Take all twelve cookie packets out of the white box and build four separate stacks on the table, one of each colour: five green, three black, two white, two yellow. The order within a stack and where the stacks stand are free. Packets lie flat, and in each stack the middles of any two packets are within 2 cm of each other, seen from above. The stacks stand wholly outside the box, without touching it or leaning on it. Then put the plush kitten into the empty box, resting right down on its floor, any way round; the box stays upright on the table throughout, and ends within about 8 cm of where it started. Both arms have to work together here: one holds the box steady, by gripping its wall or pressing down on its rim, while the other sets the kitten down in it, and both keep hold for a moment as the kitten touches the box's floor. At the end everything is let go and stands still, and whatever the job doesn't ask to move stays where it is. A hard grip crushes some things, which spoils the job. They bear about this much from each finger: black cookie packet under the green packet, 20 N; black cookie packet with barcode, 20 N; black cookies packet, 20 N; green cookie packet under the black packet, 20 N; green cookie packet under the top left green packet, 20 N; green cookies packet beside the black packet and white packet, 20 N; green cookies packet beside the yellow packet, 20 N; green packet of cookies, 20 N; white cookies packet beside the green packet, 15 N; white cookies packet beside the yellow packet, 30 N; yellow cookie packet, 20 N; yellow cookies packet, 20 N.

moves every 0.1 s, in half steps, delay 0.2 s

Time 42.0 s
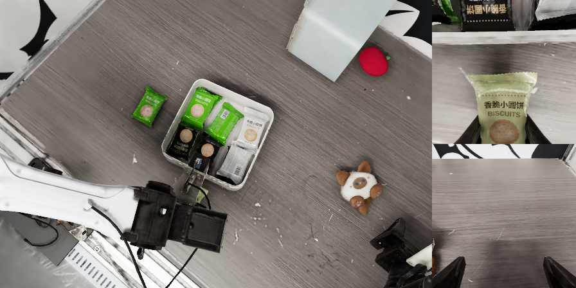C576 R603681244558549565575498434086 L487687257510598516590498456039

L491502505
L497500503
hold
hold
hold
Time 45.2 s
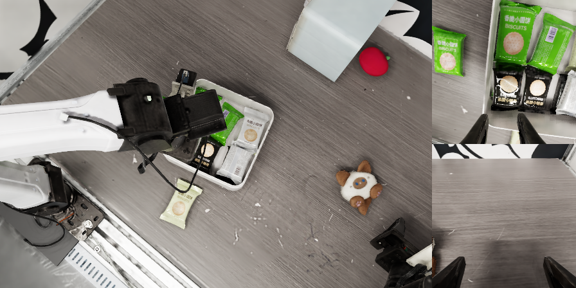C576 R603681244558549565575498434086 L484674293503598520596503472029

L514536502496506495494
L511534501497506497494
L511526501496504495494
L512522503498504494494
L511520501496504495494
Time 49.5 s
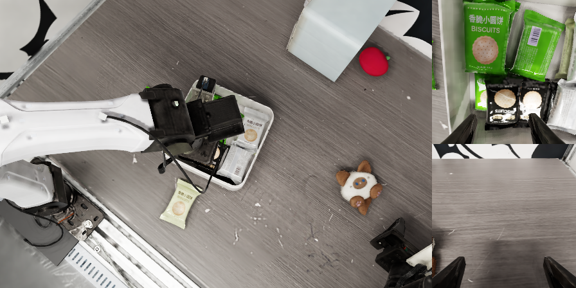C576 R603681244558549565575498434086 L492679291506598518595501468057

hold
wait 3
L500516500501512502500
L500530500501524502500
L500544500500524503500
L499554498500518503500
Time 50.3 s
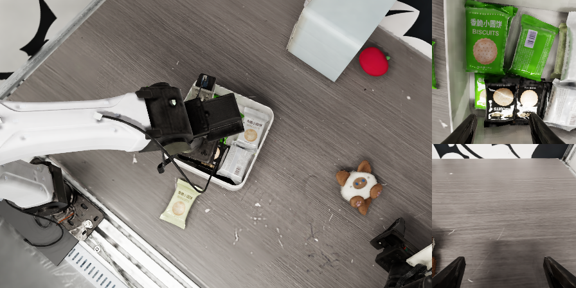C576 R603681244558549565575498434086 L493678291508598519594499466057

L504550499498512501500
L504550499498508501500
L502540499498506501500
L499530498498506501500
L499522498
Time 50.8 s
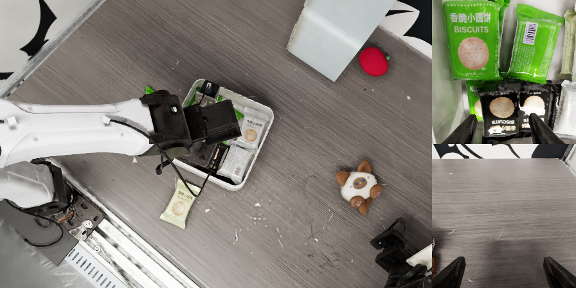C576 R603681244558549565575498434086 L493684291509598519592499460057

L499520498498504504500
L496520498498504504495
L495520497498504504495
L495518497498504504494
L496512498498502504494
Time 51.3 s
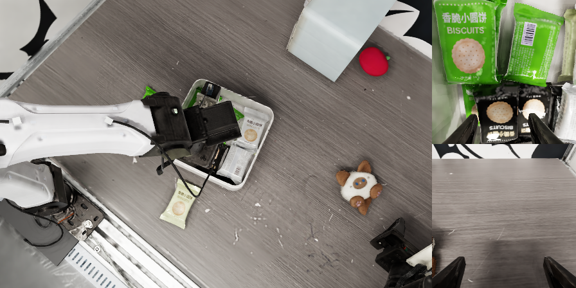C576 R603681244558549565575498434086 L493686291510598519591499459053

L499506498498502501494
L500502500500500500494
L500500500500500500494
L498500501500500500494
L498500501500500500494
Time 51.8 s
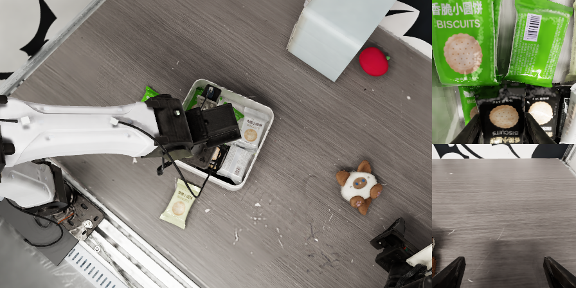C576 R603681244558549565575498434086 L493687291508598518591500458042

L498500501500500500494
hold
hold
hold
L501462502500500500507
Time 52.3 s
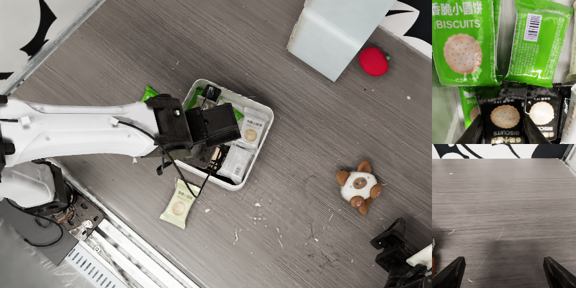C576 R603681244558549565575498434086 L493687291508598518591500458038

L501426504
L507394515
L513372523
L514398543
L511430555
L506462552498502507500
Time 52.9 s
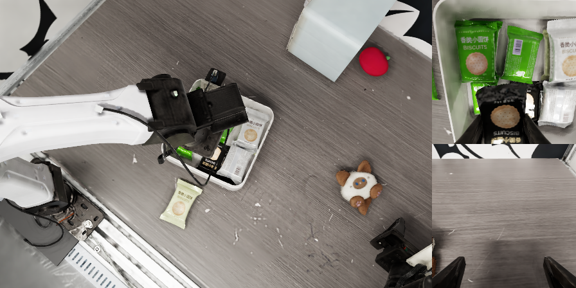C576 R603681244558549565575498434086 L497670297512597519591497459038

L512484557496504508500
L520492561498506507500
L526490561498506504500
L531490565500506500500
L534490568500508500500
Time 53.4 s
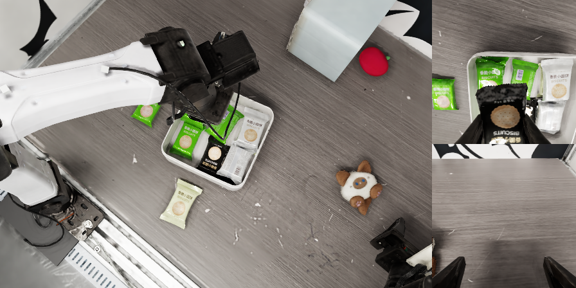C576 R603681244558549565575498434086 L500667309508598518592500460038

L530492563500506500500
L533494566
L532494569
L532492562
L530502566
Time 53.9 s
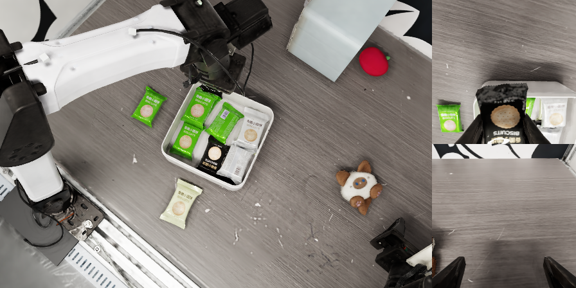C576 R603681244558549565575498434086 L506667324508598518591500459038

L528512564498506501500
L528514557
L522538544
L514550524
L515556516
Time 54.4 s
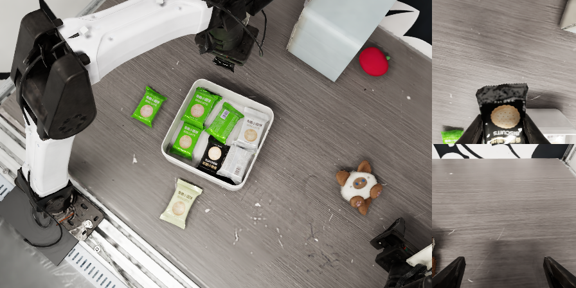C576 R603681244558549565575498434086 L510671337508598518591501458038

L514556512
L513552510
L512542508
L512534508
L511528507
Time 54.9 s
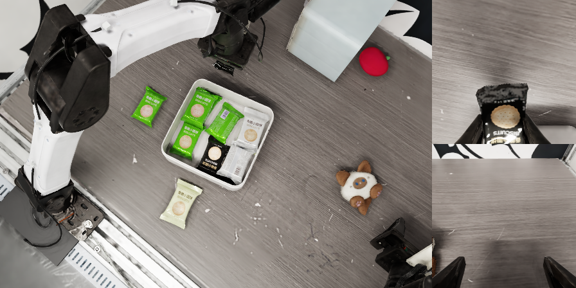C576 R603681244558549565575498434086 L511681338506598517590501457038

L509526505
L508526504
L508526504
L507526502
L507522502
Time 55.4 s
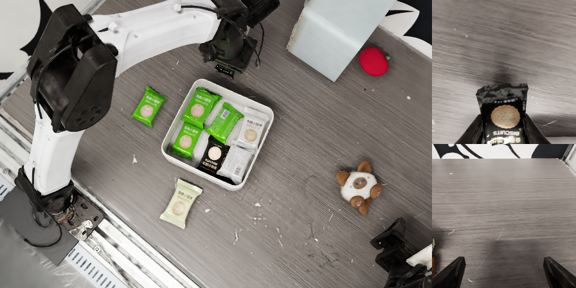C576 R603681244558549565575498434086 L511685339508598517590501457038

L506516501
L507510502
L504508502
L504508502
L504508502
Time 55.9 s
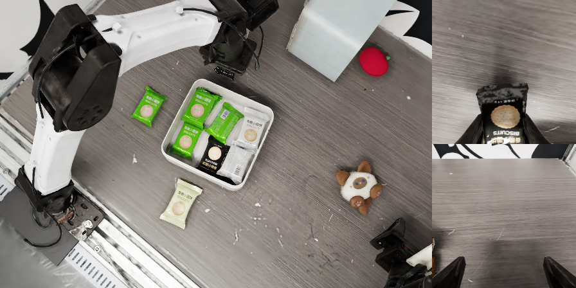C576 R603681244558549565575498434086 L511686339508598518590501457038

L503508500
L503504500
hold
hold
hold
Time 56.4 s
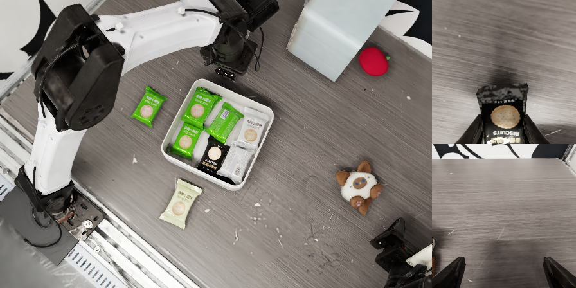C576 R603681244558549565575498434086 L512688339508598517590500457038

L503510500
L503524500
L501524502500500500518
L499518498500500500518
L499508498500500500511
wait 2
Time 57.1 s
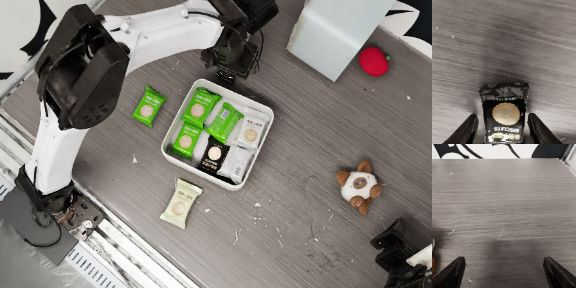C576 R603681244558549565575498434086 L512691339508598517590500457055

hold
L497468497
L497434497
L500396500
L504366502
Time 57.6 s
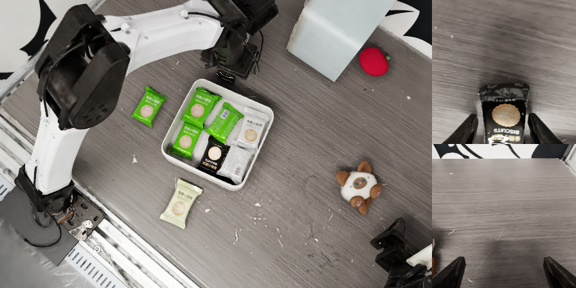C576 R603681244558549565575498434086 L512690339507598517590501457055

L507368471502498496495
L507382438500496500495
L506418411498494501494
L517442399500492500494
L512460416503488500494
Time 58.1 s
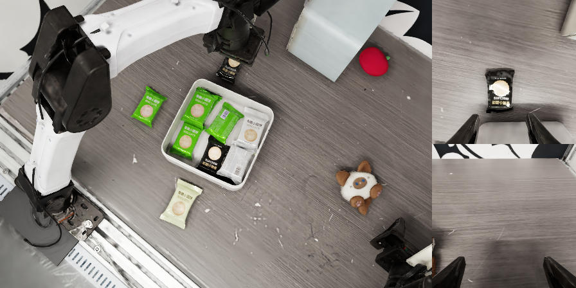C576 R603681244558549565575498434086 L515673335509598517590499457049

L507472425503484500494
L508478427506484501494
L506478434504484499494
L511476430506484498494
L514476428506484498494
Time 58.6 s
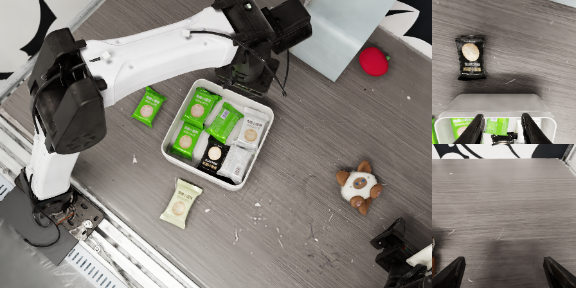C576 R603681244558549565575498434086 L520672316506599515591500459037

L511478437507484497494
L510494438506484498494
L506506447506486498494
L508510455506486495494
L507500474508488494494
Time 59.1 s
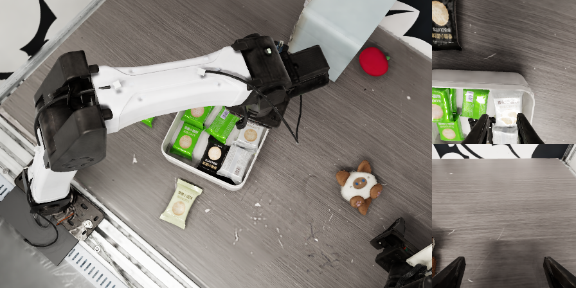C576 R603681244558549565575498434086 L523675303504599515593502463027

L507502489508490494494
L505504503509492492494
L502510506508494494494
L503508503506494495494
L505500503508496494494
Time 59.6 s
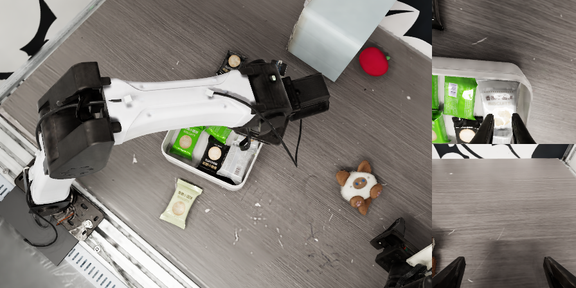C576 R603681244558549565575498434086 L523681299504599516594502466016

L505500503506496495495
L503504503506496498500
L503504500506496498500
L501508502506496498500
L500506500504498499500
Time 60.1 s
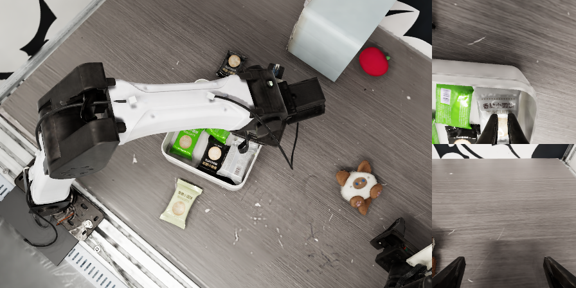C576 R603681244558549565575498434086 L524683299506598516594500466009

hold
hold
hold
hold
L488500504
L479500509
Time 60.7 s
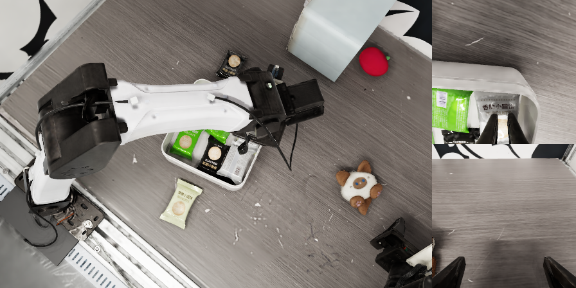C576 R603681244558549565575498434086 L524684299507598517594499466009

L470498514
L461498516
L455498518
L451498522501500507500
L461498516501500507500
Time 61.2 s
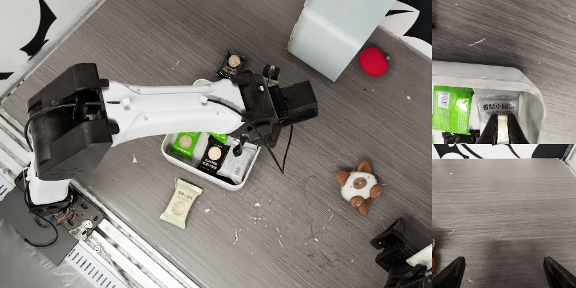C576 R603681244558549565575498434086 L522684300510598519594497467009

L470500511501500507500
L483474504501502507500
L490448500501502507500
L484448500501502507540
L483454501501502504540
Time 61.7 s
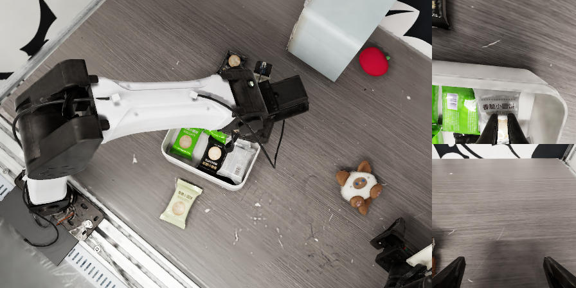C576 R603681244558549565575498434086 L519683301508598519595498468009

L481470502500500503529
L486472501501500502509
L491472502502502499505
L493472503
L494472505
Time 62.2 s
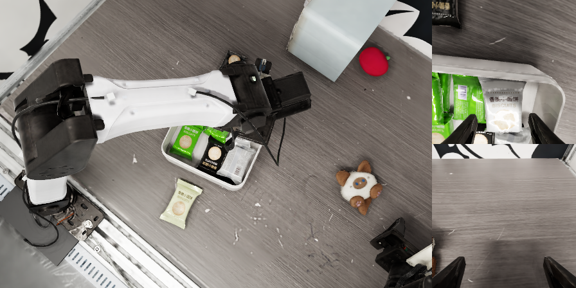C576 R603681244558549565575498434086 L518681301505598518595501468057

L494472502
L494478502
L497486503
L498496504
hold
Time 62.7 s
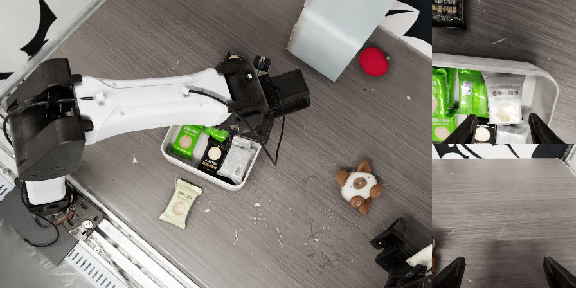C576 R603681244558549565575498434086 L517678300507598519594500467057

L503500503
L503500503
hold
L504500502
L504500502
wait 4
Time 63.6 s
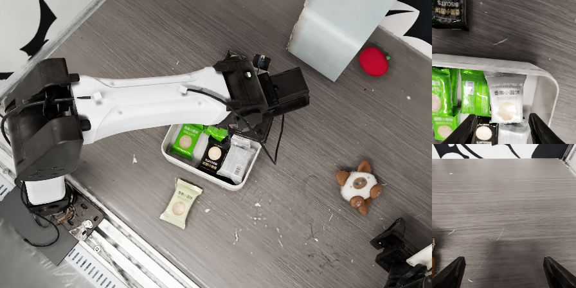C576 R603681244558549565575498434086 L517677301507598519594500467057

hold
L504518499
L507534499
L506548498
L500562497
L495564494
L496558495
L499540496
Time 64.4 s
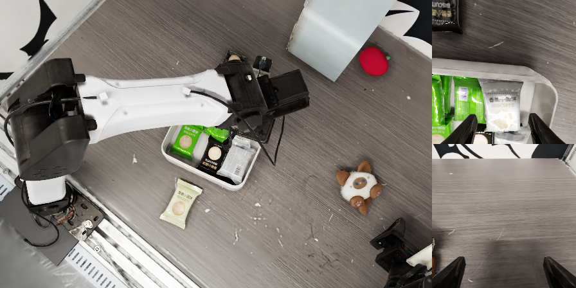C576 R603681244558549565575498434086 L518682301508598519594499467057

L496530495
L495526494
L492526493
L489526493498500507495
L489526493498500507495
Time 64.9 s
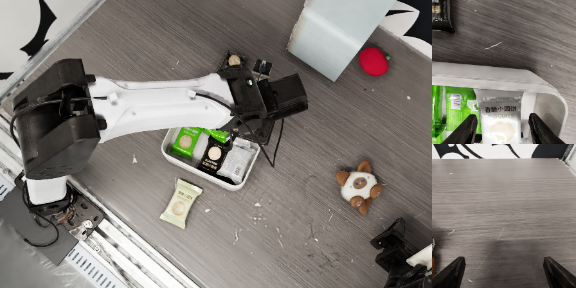C576 R603681244558549565575498434086 L519684302509598520594498467057

L491522495499500506494
L493514495500500503494
L499504498500500500494
L502500499500500500494
L502500499500500500494
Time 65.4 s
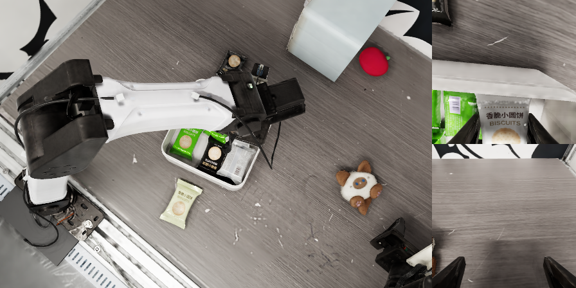C576 R603681244558549565575498434086 L518687301506598519594500467046

L502500499500500500494
L500500500500500500494
hold
hold
hold
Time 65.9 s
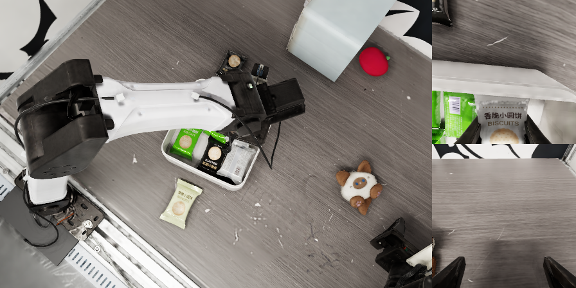C576 R603681244558549565575498434086 L518687301507598519594500467039

hold
L499462498
L499422496
L490390503
L479368512
L451390529
L434414545500504500500
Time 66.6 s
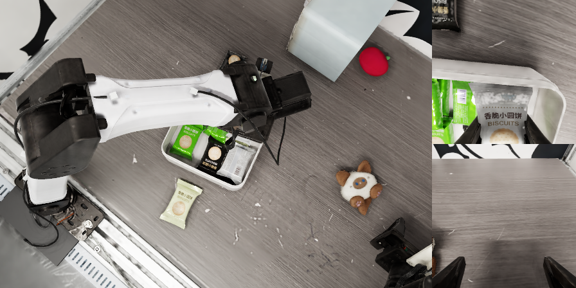C576 R603681244558549565575498434086 L518678301506598519594500467039

L430444551498506501500
L429466552498510501500
L431480548498514501500
L441480542499514498500
L449476548498514494500
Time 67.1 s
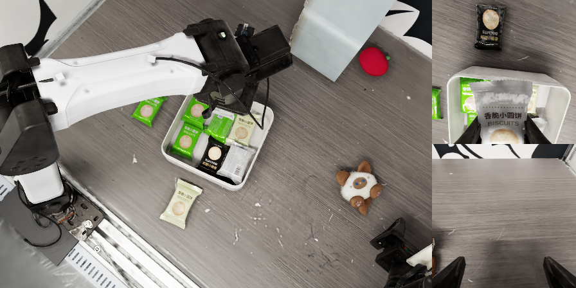C576 R603681244558549565575498434086 L506669313504598519595503468039

L452474552500514490500
L455476549500514490500
L453476550501514492500
L454476552501516492500
L456478548501516492500
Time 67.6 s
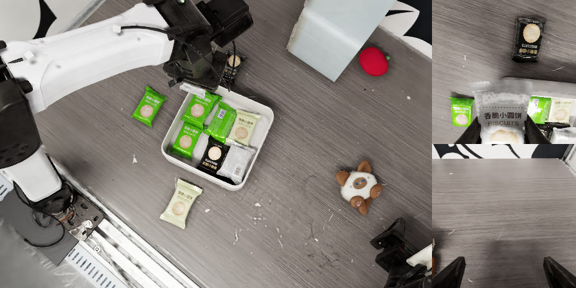C576 R603681244558549565575498434086 L493669324503598518594504466039

L455486549502516490500
L456492551502518490500
L461494547501516489500
L474516538504514489500
L489536524504512489500
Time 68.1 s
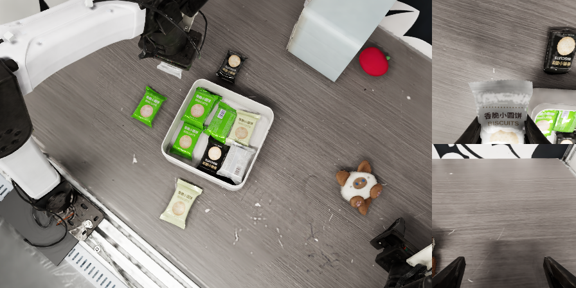C576 R603681244558549565575498434086 L481671336503599517593504462039

L497546515502512490500
L508524514504510489500
L514522517506506488500
L514526512504506489500
L512532506501504492500
